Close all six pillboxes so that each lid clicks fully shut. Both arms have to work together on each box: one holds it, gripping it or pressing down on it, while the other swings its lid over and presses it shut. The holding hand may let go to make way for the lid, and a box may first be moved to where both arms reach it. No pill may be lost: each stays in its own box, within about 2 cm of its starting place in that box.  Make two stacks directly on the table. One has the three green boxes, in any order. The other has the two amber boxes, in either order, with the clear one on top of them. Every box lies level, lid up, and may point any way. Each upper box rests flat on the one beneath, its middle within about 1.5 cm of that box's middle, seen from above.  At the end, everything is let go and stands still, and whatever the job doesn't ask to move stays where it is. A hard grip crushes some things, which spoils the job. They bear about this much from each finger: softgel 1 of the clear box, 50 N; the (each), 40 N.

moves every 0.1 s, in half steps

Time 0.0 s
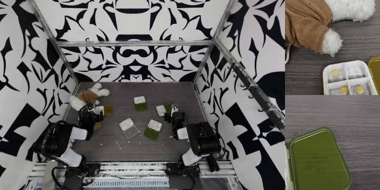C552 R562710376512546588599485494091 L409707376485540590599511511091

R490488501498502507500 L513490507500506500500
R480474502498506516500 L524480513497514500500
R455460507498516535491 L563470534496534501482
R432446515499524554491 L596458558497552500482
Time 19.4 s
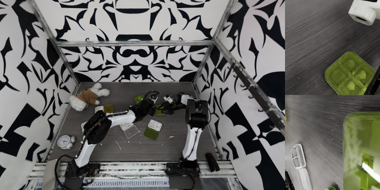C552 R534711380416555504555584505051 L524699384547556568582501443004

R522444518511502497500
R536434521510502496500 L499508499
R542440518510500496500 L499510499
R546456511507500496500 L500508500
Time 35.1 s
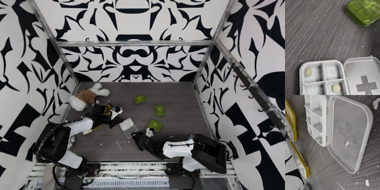C552 R486706326439558555538582456052 L467704353579556524541480411004

R501480516508510506500 L499508493496504496500
R500482511507506507500 L500508494
R497484508506504506500 L500506497
R497488503
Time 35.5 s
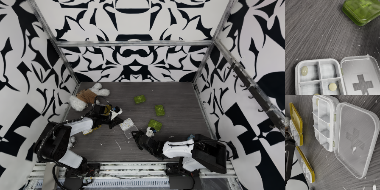C552 R487705328441555559534584457052 L467704352581555521539477411004

R499494501
R499496499
hold
hold
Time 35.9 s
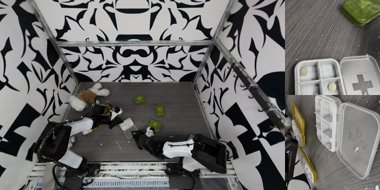C552 R487704328441554560534584458052 L467704352581555521539477411004

hold
R496510501 L510516513
R493522504 L518532525
R489540505499502499500 L525548535501502501500
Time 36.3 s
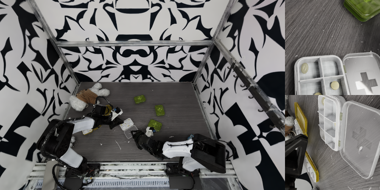C552 R485704328440553560532585458052 L467709353580556519539474412004

R488560508 L527546543
R490564510 L526528545511502497500
R493558513 L522516540514500498500
R500552511499502499500 L513514526508498500500
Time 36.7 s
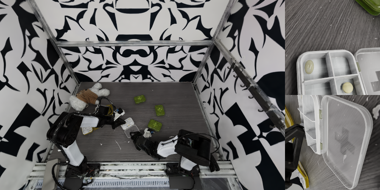C552 R483712329441555560534584457052 L469716356581556518537474411004

R508550509499502496500 L504526510500494506500
R520550503496500490500 L493542493488492514500
R528552501493500484500 L482560481480490519500
R527550502492500483500 L477572470473488523500
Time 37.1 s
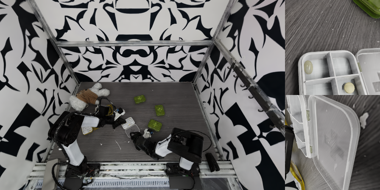C552 R483717331442555560534583457052 L470716357582554519536476410004

R524552502492500480500 L471584461468488527500
R515548507492498483500 L469590455465488530500
R510550513491498481500 L464596451461486532500
R505546517492496483500 L460602447460486533500
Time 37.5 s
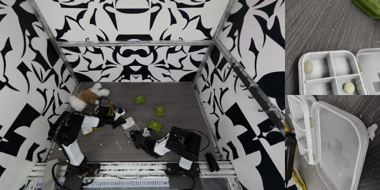C552 R482717334443555562533584456052 L470716358582553519536477410003

R501544516492494483500 L458608441457484536500
R497540514492494486500 L462602445458486534500
R493534515493494487500 L463598450462486533500
R488510514497494494500 L466592452464486532500
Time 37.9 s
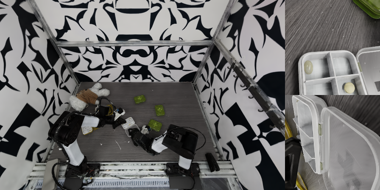C552 R479717338443555562533584456052 L470716358582553519536477410003

R486488511499494499500 L469586458467488529500
R486468508500494500500 L471582461468488527500
R488450508500494500500 L474576464470488526500
R490444512 L475572468473488523500
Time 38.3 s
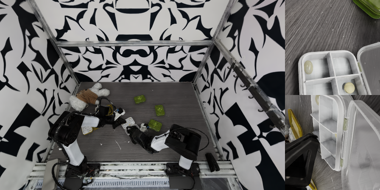C552 R476712339441553562532585457052 L470716358582553519536477410003

R493454515 L479566473475490523500
R491474520496496493500 L481560477478490521500
R492488521493496490500 L484556480480490519500
R488496525493496490500 L486550483481490518500
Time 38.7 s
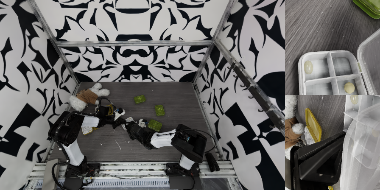C552 R473702344440550562529586458052 L470716358582553519536477410003

R485498528495494491500 L488546484483492517500
R485512525496494490500 L489540488486492514500
R491530520493494487500 L492534491487492512500
R494544511492494486500 L498502504497496506500
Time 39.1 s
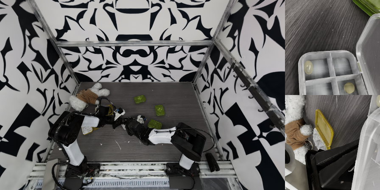C552 R470699348440550563529586459052 L470716358583553519536477410003

R498544507492494486500 L507468519507498499500
R500536506495494489500 L495448518506498500500
R500530506495494491500 L484426518504498502500
R498530507495496491500 L470414518506498503500
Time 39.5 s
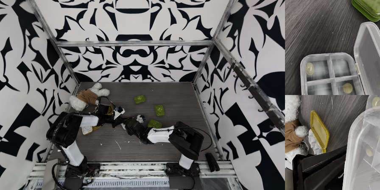C552 R470700349441552562530585458052 L469712359582554519537477410003

R498530507495496491500 L454414516
R493534510495496491500 L446436507500500503500
R491538514495496491500 L443454499494502503500
R487542524495496491500 L452464496494504503500
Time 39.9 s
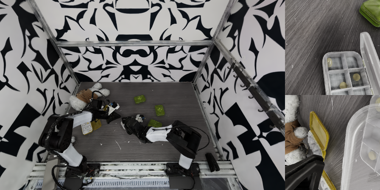C552 R468702351441552562531585457052 L460704362580555522540477411003

R482540528496496493500 L459464495
R479544531496494493500 L473466495
R478546532497494494500 L482470495503506497500
R493574515492494488500 L492472497504504496500
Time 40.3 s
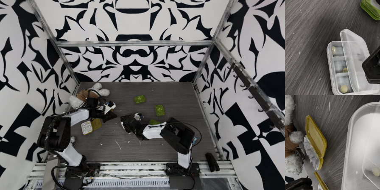C552 R465706356442554561532584456052 L454703362580556520539475411003

R508598500488494484500 L497474500506504497500
R525610482484494477500 L501474501506502497500
R539620471477494470500 L503474503506502497500
R527578479485494478500 L503472506506502497500
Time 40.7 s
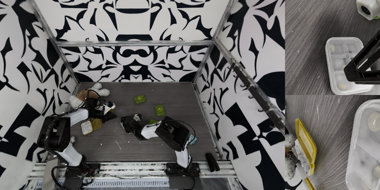C552 R464711357443555560534583456052 L454703361580556519538475411003

R513542490492494488500 L503472506506502497500
R503494497499496499500 L503474506506502497500
R491444505505496509500 L501480504
R503436492504496507500 L501492501
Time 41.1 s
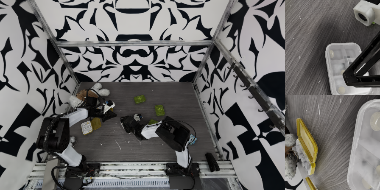C552 R464709357442554561533584456052 L454699362581555520537477410003

R513434476503496503500
R522460468
R531498463495496491500
R529530470490498487500
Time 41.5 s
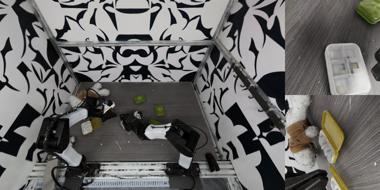C552 R465697355439548562528587460052 L454699362581555520537477410003

R525538479490500487500
R517528489493500490500
R514522489496500493500
R513522490496500493500
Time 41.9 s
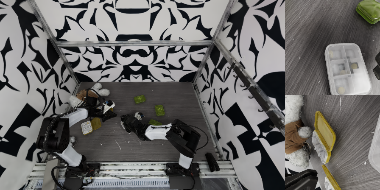C552 R466700354440552561531585458052 L454699362581555520537477410003

R513520490496500493500
R510516493497500494500
R507508496
R503502497
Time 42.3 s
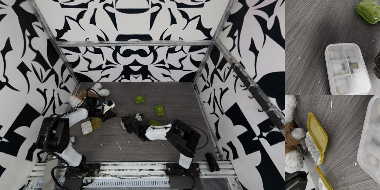C552 R468702353442554560533584457052 L454699362581555520537477410003

hold
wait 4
L487502498496490504500
L477504497490482507500
L451508489481462515521
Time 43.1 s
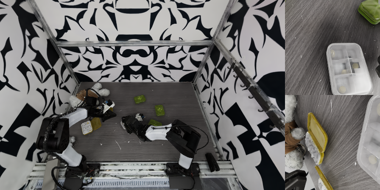C552 R468702352442554560533584457052 L453699362580556522541476412008

L428510480471444522521
L407516472463428527540
L395522470454416530534
L386534465448410533540
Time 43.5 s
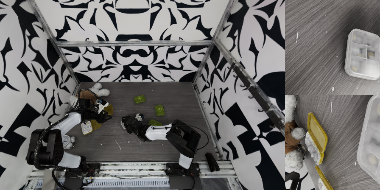C552 R468702352442554560533584457052 L441697360564567537568472433060

L382540460444406534534
L380542454441404534524
L377542452441402534509
L374538452443402535500
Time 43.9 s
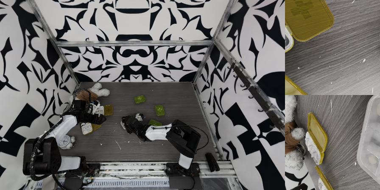C552 R468702352442554560533584457052 L427701356540583540591471470089

L374526454447402537500
L379516460452408537500
L385518457454414536500
L402522458457426530500
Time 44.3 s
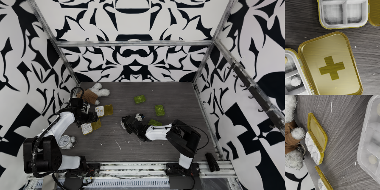C552 R468702352442554560533584457052 L409703353509595529597485520089

L418522457461438526500
L440514463471454522500
L454510469478466518500
L468506475486478514500
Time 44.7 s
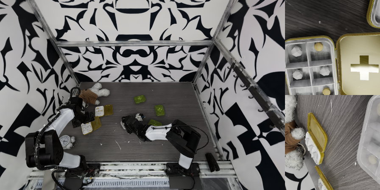C552 R468702352442554560533584457052 L403705350498598519592494539089

L476506481488486511500
L481504483493490510500
L483504485493492510500
L483504485494494508500
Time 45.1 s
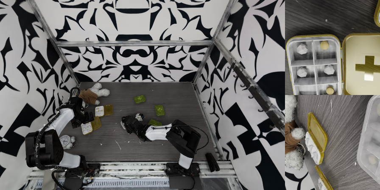C552 R468702352442554560533584457052 L401705349496598517590496543089

L485504487494494508500
L488504487494494508500
L490504490494496506500
L496504493
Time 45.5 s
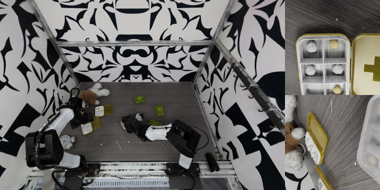C552 R468702352442554560533584457052 L400705348492599515589500545089

L499504496
hold
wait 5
L499512501
L494524503
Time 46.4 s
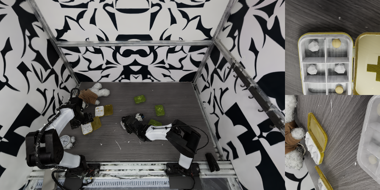C552 R468702352442554560533584457052 L399706347492599514589501546089

L489542503
L486558502
L490562507
L494560514506502500500
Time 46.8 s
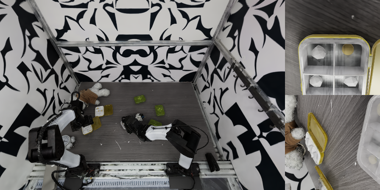C552 R468702352442554560533584457052 L397713346491599511588503547089

L497548517508504500500
L497538517508504500500
L498524516508504500500
L500516514507502499500
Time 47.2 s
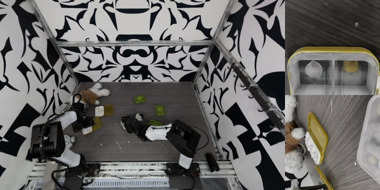C552 R468702352442554560533584457052 L397720347491599512588502547089

L500510508506502497495
L501508504504502499495
L503508500501504499493
L504506499501504499493
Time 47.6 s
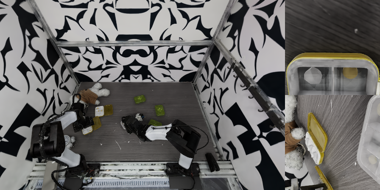C552 R468702352442554560533584457052 L396720348491599514588502547082

L504506502501504499493
L503506500501504499493
L504504499501504499493
L503502497499502499493
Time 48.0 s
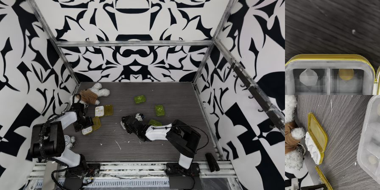C552 R468702352442554560533584457052 L397721348491599515589501546074

L501502499499502499493
L501502499499500499495
L501502499499500499495
L501494499500500500506
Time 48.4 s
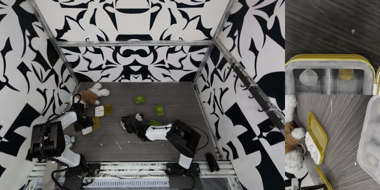C552 R468702352442554560533584457052 L397721348491599515589501546074

L500486497
L500488497
L500488497
L501488499
L500488497
L501488499
L501488499
L501488501
L498490507
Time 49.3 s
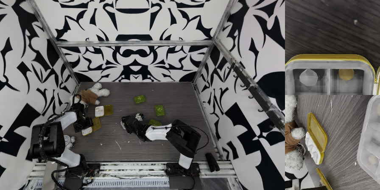C552 R468702352442554560533584457052 L397720346492599512589501546074

L497490511
L497492514
L498492513
L498494510
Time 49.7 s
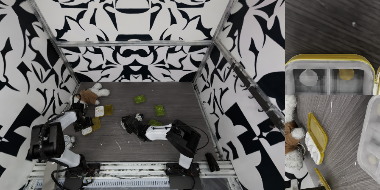C552 R468702352442554560533584457052 L397720347492599513589501546074

L498498507
L500500506
L498500504
hold
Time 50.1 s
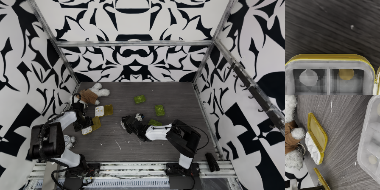C552 R468702352442554560533584457052 L397719348492599514589501546074

hold
hold
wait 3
L510492496499506499500
L520482492499512499500
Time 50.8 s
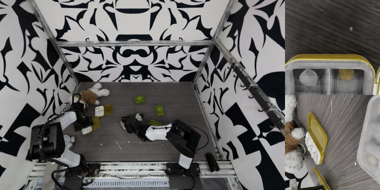C552 R468702352442554560533584457052 L397719348492599515589500545074

L544478480499530499500
L566480471497544500500
L583492460496558501500
L588510444492562500500
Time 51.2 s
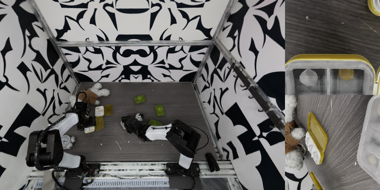C552 R468702352442554560533584457052 L405714348494598521596500529074

L578524440487558501500
L568526447489552500500
L548530460490538501500
L531534468492526500500
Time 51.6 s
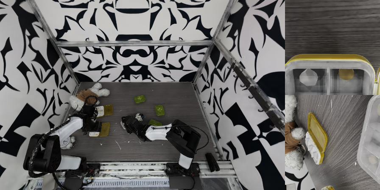C552 R468702352442554560533584457052 L416716342499598519600501502074

L515530478494514500500
L507526485496508501500
L506524489496506501500
L503522489496504501500
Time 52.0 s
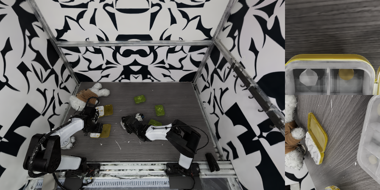C552 R468702352442554560533584457052 L418718341500598519600501497074

L502522487494504500514
L502522484493504501510
L502522482492502500506
L501522480492502500500
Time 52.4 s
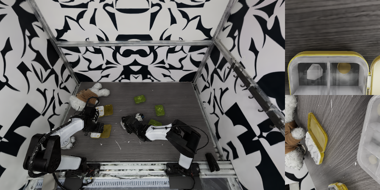C552 R468702352442554560533584457052 L418718341500598520600501496085

L501522480490502501500
L500518483492502500500
L502512490
L502504493
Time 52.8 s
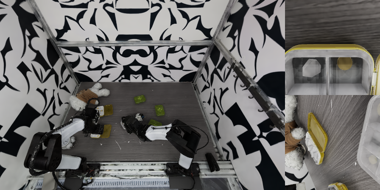C552 R468702352442554560533584457052 L418720339500599517600501496085

hold
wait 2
R496502496500494500500 L500482500
R490502493500490500500 L500464500
R479504481501480499500 L496436501510510496495
